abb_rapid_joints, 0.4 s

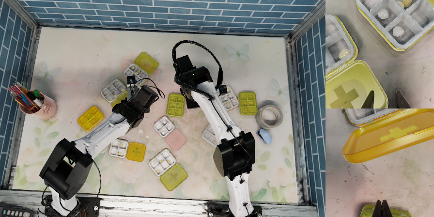R joints 25 137 123 -78 12 105, 428 -146 58, 4 -19 -98, -99 -17 -1, 1. L joints -34 121 79 -25 -23 -41, 425 95 18, 52 12 -84, 20 -98 -1, 26. Camera 174 -27 948, 23 1 -97, 5 -100 0
T_ROB_R: MoveAbsJ [24.8,136.7,122.7,-78.3,11.8,105.0], vmax, fine, tool0;
T_ROB_R: g_MoveTo 1.3;
T_ROB_L: MoveAbsJ [-33.7,120.6,79.2,-24.8,-22.6,-41.1], vmax, fine, tool0;
T_ROB_L: g_MoveTo 25.8;

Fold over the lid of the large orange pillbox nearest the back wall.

T_ROB_R: MoveAbsJ [24.7,137.7,122.2,-78.8,14.0,105.5], vmax, fine, tool0;
T_ROB_R: g_MoveTo 0.6;
T_ROB_L: g_MoveTo 26.8;
